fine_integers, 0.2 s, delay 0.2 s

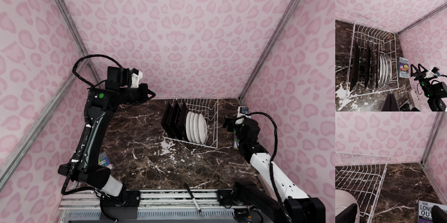R 358 -321 241, 95 -13 -29, -13 -99 2, 93. L 349 121 433, 53 -68 -51, -23 -69 68, 0. Camera -115 55 876, 64 0 -77, -1 -100 -1
35817,-32123,24113,24392,-1368,18162,9340,34910,12061,43270,22043,119,7694,0

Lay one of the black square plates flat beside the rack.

35819,-32123,24123,24390,-1370,18166,9340,35806,10288,37260,22401,69,7124,2027
